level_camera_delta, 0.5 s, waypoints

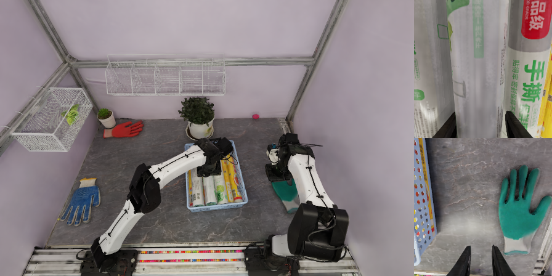R 276 739 393, -3 98 19, 99 1 13, 26. L 5 797 451, -3 97 23, 99 0 11, 55. Camera 879, 0 77 63, 100 0 0

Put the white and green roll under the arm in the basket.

R414507483500503504499 L474449526501500494499
